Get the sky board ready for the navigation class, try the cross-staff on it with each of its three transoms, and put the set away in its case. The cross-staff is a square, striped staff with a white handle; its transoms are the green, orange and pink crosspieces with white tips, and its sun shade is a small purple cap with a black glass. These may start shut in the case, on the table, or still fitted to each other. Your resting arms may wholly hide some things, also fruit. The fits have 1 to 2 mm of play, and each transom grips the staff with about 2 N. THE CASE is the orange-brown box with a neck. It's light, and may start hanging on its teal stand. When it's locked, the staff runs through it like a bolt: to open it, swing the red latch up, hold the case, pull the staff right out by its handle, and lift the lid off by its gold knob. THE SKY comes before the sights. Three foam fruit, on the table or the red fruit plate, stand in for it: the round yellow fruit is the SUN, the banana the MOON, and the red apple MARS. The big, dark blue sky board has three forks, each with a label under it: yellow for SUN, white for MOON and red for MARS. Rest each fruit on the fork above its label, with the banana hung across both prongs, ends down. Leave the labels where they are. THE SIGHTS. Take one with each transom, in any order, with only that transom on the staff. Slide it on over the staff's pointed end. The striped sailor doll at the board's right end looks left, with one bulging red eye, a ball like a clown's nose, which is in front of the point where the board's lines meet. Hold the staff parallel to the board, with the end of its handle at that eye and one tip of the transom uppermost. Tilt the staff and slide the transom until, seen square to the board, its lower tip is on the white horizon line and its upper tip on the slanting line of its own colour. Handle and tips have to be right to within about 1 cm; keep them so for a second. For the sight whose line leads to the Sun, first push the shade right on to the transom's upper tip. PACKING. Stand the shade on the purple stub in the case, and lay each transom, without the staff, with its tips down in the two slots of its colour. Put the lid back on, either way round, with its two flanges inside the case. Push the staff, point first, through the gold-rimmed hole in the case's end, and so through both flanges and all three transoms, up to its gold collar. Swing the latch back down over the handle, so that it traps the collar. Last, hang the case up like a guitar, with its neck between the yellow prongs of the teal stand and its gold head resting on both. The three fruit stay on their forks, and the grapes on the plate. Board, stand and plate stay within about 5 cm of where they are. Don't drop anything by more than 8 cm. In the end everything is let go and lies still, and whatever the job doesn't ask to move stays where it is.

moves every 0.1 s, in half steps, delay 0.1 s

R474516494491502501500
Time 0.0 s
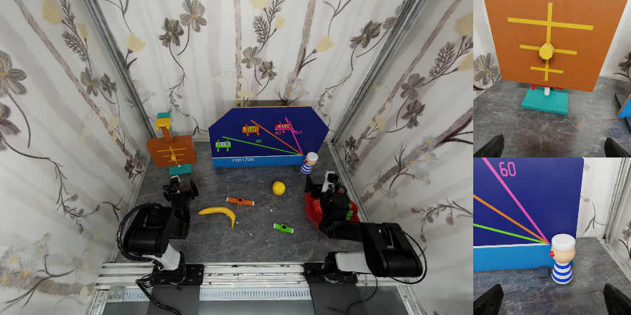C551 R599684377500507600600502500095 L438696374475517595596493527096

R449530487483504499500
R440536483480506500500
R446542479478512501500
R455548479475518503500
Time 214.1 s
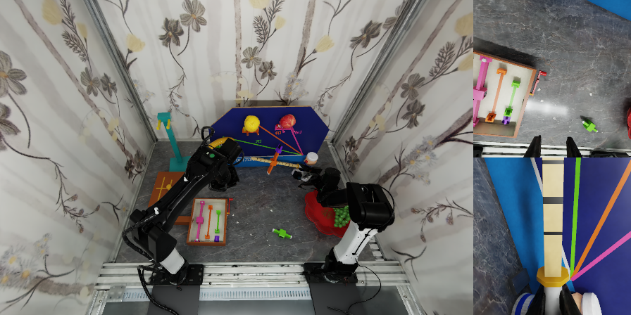C551 R588701403462524589529411536013 L496667352517596522593476529025

R508484532530514502490
R508464534536514502490
R504464536536514502490
R502472527529512503490
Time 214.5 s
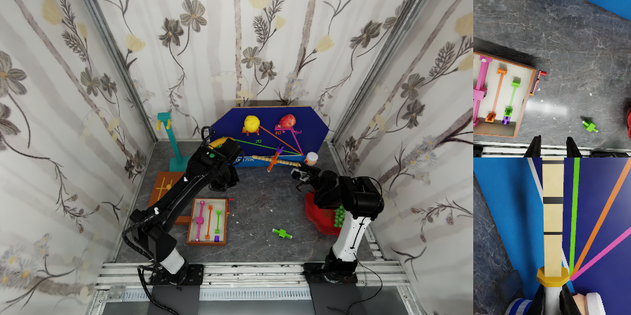C551 R589702408467513593531408524013 L496667352517596522593476529025

R503474519523510503490
R506474518521510502490
R507480518519510501490
R509488519516510503490
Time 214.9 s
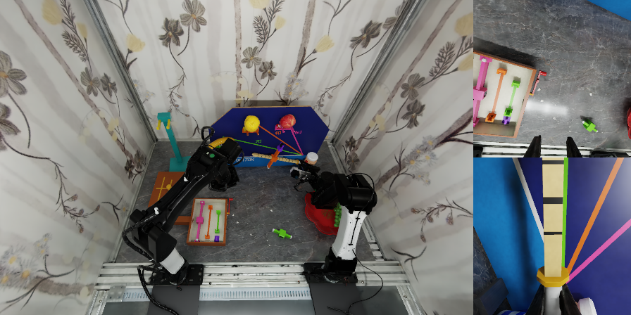C551 R590700411468503595532406514013 L496667352517596522593476529025

R507492514512508503490
R505490509510508502490
R503488503506506502490
R504490502504506502490
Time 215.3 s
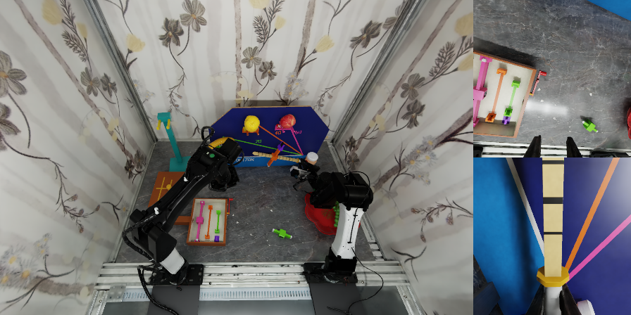C551 R590700413469500595533406510013 L496667352517596522593476529025

R502494501504506502490
R502496501502506501490
hold
hold
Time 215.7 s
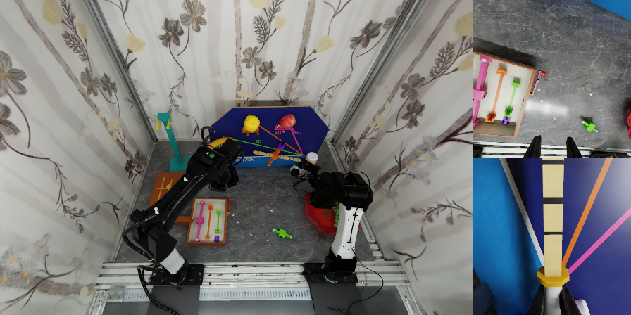C551 R591699413471498596533406508013 L496667352517596522593476529025

hold
hold
hold
hold
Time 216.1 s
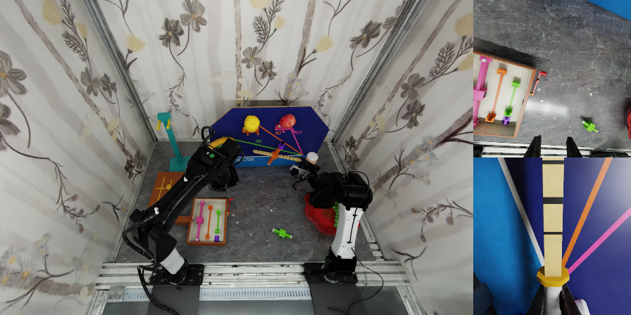C551 R591699413472498596533406507013 L496667352517596522593476529025

hold
hold
hold
hold
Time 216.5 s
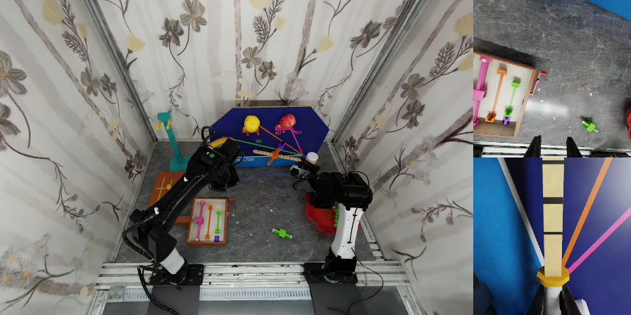C551 R591699413472498596533406507013 L496667352517596522593476529025

hold
hold
hold
hold
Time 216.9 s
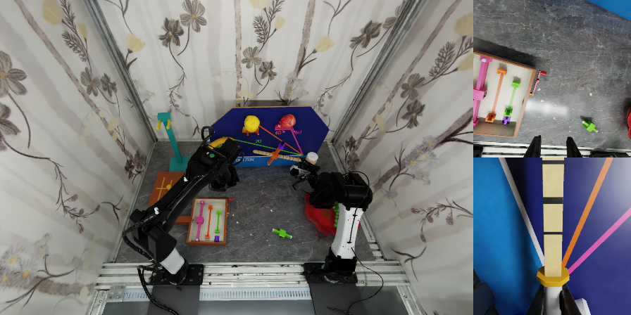C551 R591699413472498596533406508013 L496667352517596522593476529025

hold
hold
hold
hold
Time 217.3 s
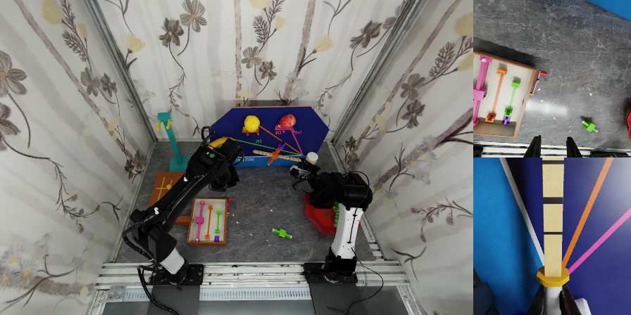C551 R591699413472498596533406508013 L496667352517596522593476529025

R495498485489496500490 L502528512501502498505
R491498470477492499490 L505556524501504498505
R492494468474492500490 L504564526
R489482465470490498490 L502544520
